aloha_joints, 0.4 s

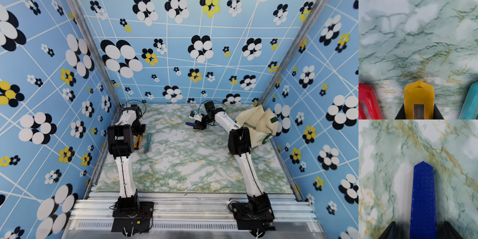R joints 17 154 136 -49 -31 -52, 544 -47 15, 18 58 -79, 97 -26 3, 51. L joints 6 131 107 -64 0 6, 444 351 25, 2 0 -100, -1 -100 0, 25. Camera -120 71 885, 64 0 -77, 1 -100 0
[0.108, 2.285, 1.862, -1.121, 0.008, 0.108, 0.27, 0.304, 2.679, 2.382, -0.857, -0.534, -0.908, 0.56]

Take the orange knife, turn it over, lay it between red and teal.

[0.109, 2.303, 1.847, -1.116, 0.006, 0.109, 0.47, 0.306, 2.687, 2.384, -0.852, -0.523, -0.904, 0.18]
